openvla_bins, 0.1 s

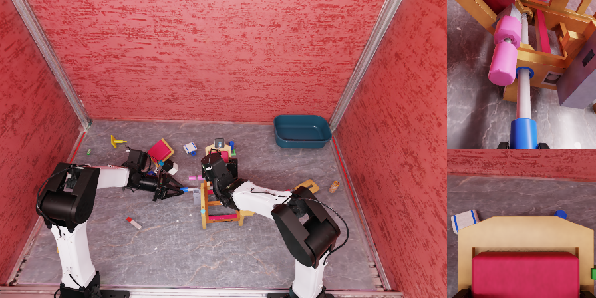R -16 42 923, -7 -40 91, 100 -5 5, 70. L -157 148 931, 92 26 30, 10 59 -80, 18. Camera 872, 2 -63 -78

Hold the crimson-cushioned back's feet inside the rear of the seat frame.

128 128 128 128 127 128 170 128 128 128 128 128 127 39
